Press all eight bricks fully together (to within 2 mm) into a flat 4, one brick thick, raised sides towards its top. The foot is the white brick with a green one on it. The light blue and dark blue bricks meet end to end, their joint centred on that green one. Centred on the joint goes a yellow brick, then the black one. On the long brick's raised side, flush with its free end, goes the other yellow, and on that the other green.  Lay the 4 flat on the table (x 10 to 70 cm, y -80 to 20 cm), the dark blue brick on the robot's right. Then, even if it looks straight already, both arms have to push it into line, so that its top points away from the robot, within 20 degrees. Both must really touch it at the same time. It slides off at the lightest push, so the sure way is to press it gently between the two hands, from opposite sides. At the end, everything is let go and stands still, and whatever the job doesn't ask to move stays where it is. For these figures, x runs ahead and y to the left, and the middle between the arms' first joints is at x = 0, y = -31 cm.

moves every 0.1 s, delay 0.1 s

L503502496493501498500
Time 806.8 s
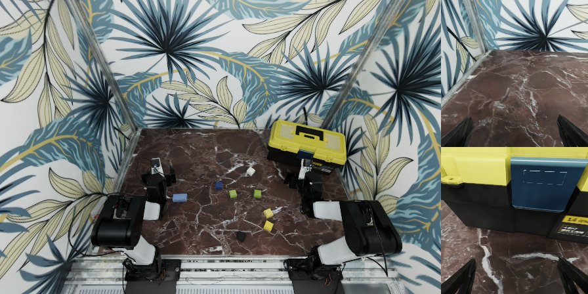C551 R593705380510543590599503488093 L430699382478527594598506521094

L506504493485501496500
L511504488480502495500
L516504487477502493500
L520514480473502493495
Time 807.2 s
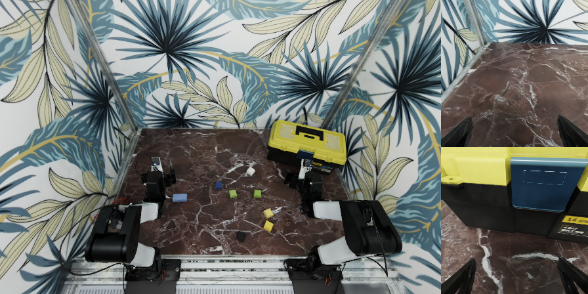C551 R593705380510543590599503488093 L432698380479538590598506520094

L520522475470502493495
L520522471469502493495
L520519470470501493500
L520514470471501493500
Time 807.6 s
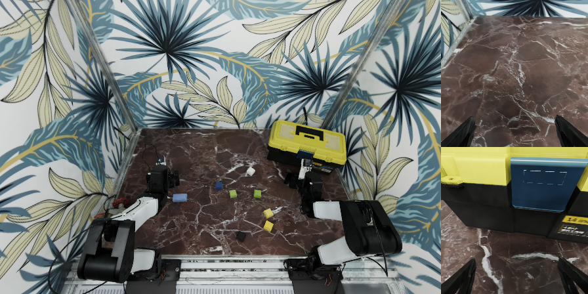C551 R593705380510543590599503488093 L438702375485562577599505515088

L520512469471501494500
L519511468471501494500
L519511468471501494500
L519515467470501494500
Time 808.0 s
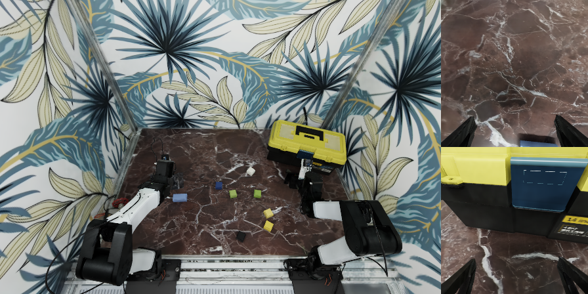C551 R593705380510543590599503488093 L444703369491579560599503511088

L519517465469501495500
L519516466470501496500
L517513468472501496500
L513510473477500497500
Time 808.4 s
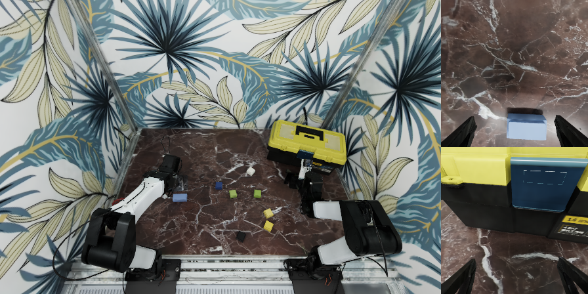C551 R593705380510543590599503488093 L450708362495593537600502508088

L509509476480499497500
L508508479482499498500
L507506482483500498500
L507505484485500498500
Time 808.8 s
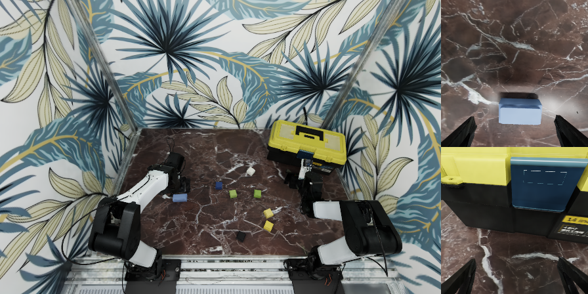C551 R593705380510543590599503488093 L452711358497598522600501508088

L506502487488500498500
L505503488486500498500
L504505489483501498500
L503506489482501498500
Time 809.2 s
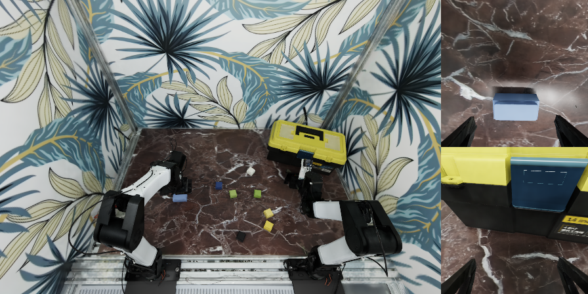C551 R593705380510543590599503488093 L454712357499599512600500507088

L501504488485501499500
L500500487489501500500
L498497489493500500500
L498497491495500500500
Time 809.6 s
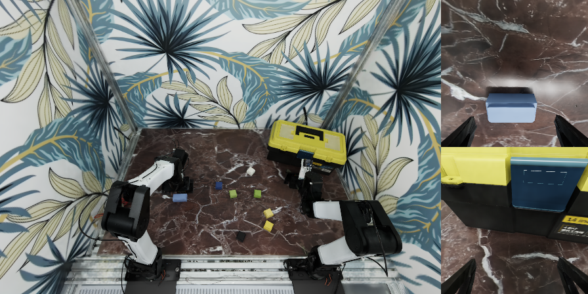C551 R593705380510543590599503488093 L455714356500600503600500506088

L498497492495500500500
L498497492495500500500
L498497494496500500500
L498499495
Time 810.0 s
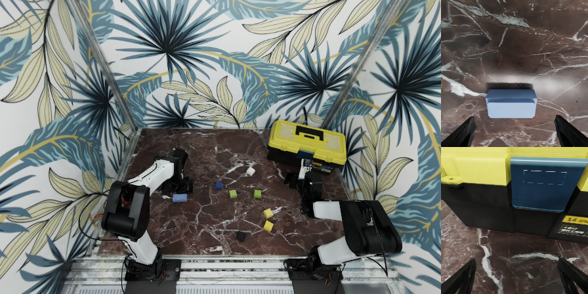C551 R593705380510543590599503488093 L455713355500600501600500506088

L498500497
L499501498
hold
hold
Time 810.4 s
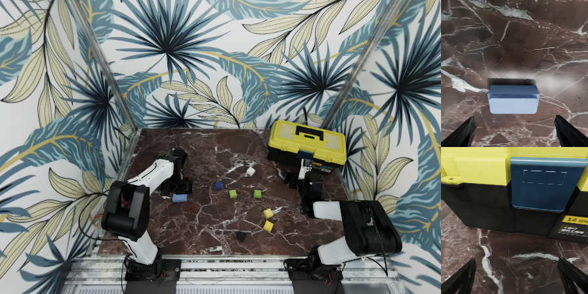C551 R593705380510543590599503488093 L454713353500600499600500506088

hold
L500507501
L500512502
L500512502
L500515500
L499515499
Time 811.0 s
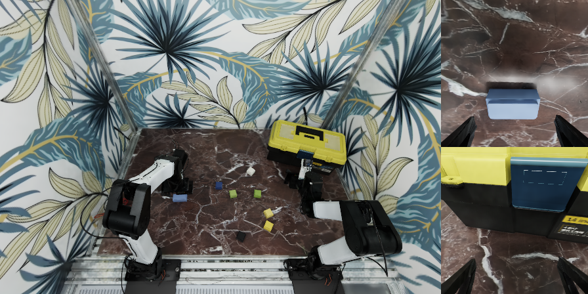C551 R593705380510543590599503488093 L455715354500600498600500506088

L499515499501501500500
L499513500
L500513501
L500513501
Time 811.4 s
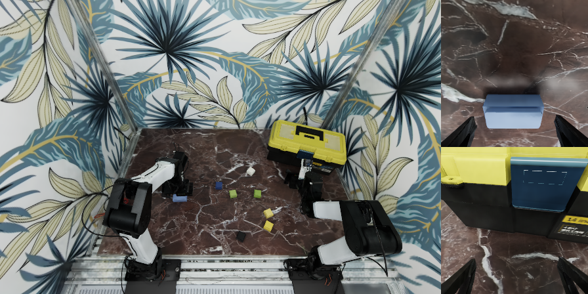C551 R593705380510543590599503488093 L454718354500600499600500505088

L500514499
L500511499
L499508499
L500505499
